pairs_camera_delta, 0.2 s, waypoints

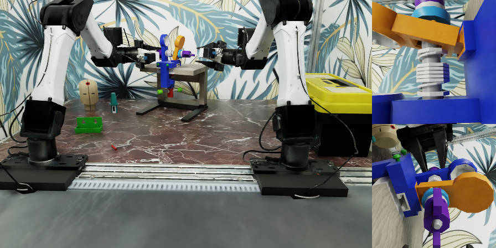R 50 -252 1094, -90 -15 41, 10 -98 -14, 43. L -104 -275 1156, 89 -16 43, 1 94 35, 26. Camera 354, 0 -95 -32

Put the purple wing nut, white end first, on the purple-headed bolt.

R: position x=-1 y=-2 z=-3 rotation rx=-0.1 ry=-0.3 rz=-0.4 grip=+1 | L: position x=+6 y=+1 z=-3 rotation rx=-1.4 ry=+0.8 rz=+0.8 grip=-11
